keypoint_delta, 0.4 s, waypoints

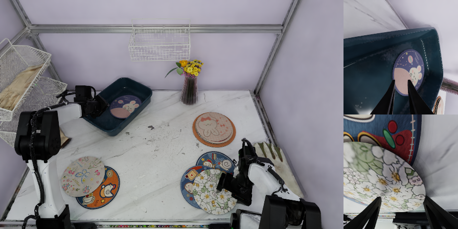R 217 802 262, -20 98 -4, 89 17 -43, 79. L -344 757 694, 21 70 68, 68 -61 41, 23. Camera 824, 0 76 64, 100 0 0

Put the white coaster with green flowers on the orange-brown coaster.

R499487506496499508501501498 L500500500500500500500500500
